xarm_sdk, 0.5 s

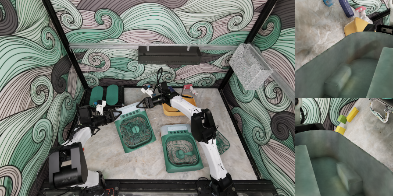R 425 107 161, -17 94 -31, 59 -15 -79, 88. L 359 244 160, 59 -73 -34, -25 -56 79, 88. Camera -120 62 884, 65 0 -76, 0 -100 1
right.set_servo_cartesian([424.9, 107.1, 160.9, -111.1, -32.1, 22.1])
right.set_gripper_position(801)
left.set_servo_cartesian([359.2, 243.7, 160.1, 113.4, -30.7, 26.2])
left.set_gripper_position(806)

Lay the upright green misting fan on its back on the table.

right.set_servo_cartesian([387.6, 108.1, 96.6, -114.2, -11.3, 21.0])
right.set_gripper_position(760)
left.set_servo_cartesian([334.0, 245.3, 96.4, 113.7, -11.0, 23.9])
left.set_gripper_position(755)
